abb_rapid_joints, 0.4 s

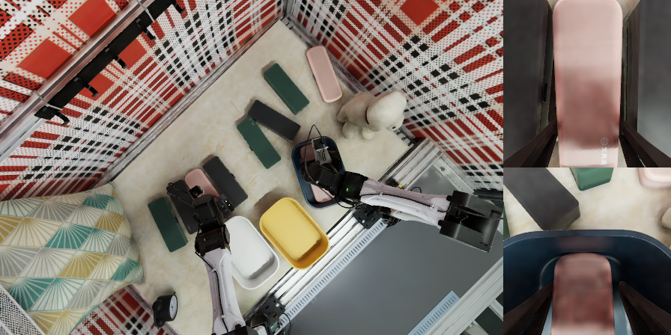R joints 25 85 33 -14 27 45, 290 -250 28, 50 -26 -83, -44 -90 2, 86. L joints -24 118 78 -30 -5 -14, 419 136 20, 33 -6 -94, -15 -99 0, 74. Camera 400 -42 882, 2 -2 -100, -69 -72 0
T_ROB_R: MoveAbsJ [25.3,85.5,32.7,-14.2,27.0,45.0], vmax, fine, tool0;
T_ROB_R: g_MoveTo 86.3;
T_ROB_L: MoveAbsJ [-23.7,118.2,77.6,-29.9,-4.6,-13.8], vmax, fine, tool0;
T_ROB_L: g_MoveTo 74.3;

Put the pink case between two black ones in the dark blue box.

T_ROB_R: MoveAbsJ [19.5,77.6,51.8,-39.3,22.5,39.5], vmax, fine, tool0;
T_ROB_R: g_MoveTo 87.5;
T_ROB_L: MoveAbsJ [-24.3,111.9,95.4,-53.6,-3.5,-12.4], vmax, fine, tool0;
T_ROB_L: g_MoveTo 57.8;
